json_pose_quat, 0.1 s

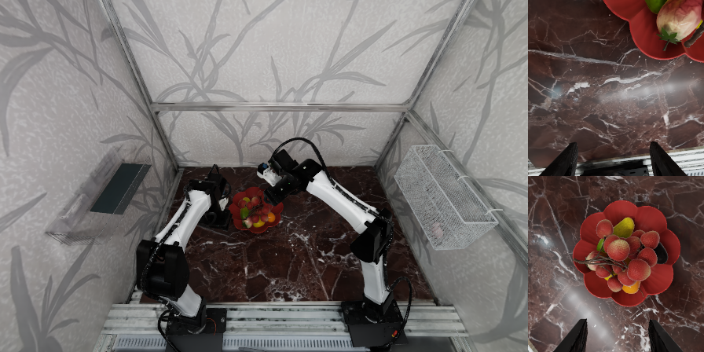R 361 28 235, 29 38 -88, 69 -72 -8, 52. L 283 236 157, 3 0 -100, -22 -98 0, 63. Camera -136 78 907, 67 -3 -74, -5 -100 0
{"right": {"position": [0.361, 0.028, 0.235], "rotation": [0.127, -0.902, -0.355, -0.212], "gripper": 0.052}, "left": {"position": [0.283, 0.236, 0.157], "rotation": [0.000, 0.994, -0.110, 0.017], "gripper": 0.063}}

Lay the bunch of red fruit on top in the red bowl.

{"done": true}
